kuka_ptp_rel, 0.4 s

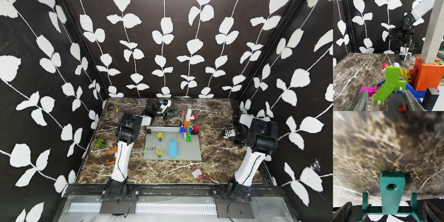R joints -13 118 76 -53 28 -81, 318 -466 24, -19 -43 -88, 92 -39 -1, 90. L joints -18 135 84 49 74 0, 455 -7 159, -2 -100 0, -100 2 5, 46. Camera -124 59 883, 63 0 -77, 1 -100 1

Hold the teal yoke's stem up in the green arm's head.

R: PTP_REL {A1 0.11, A2 0.13, A3 0.05, A4 -0.02, A5 0.01, A6 0.13}
R: GRIP(90.9)
L: GRIP(47.0)
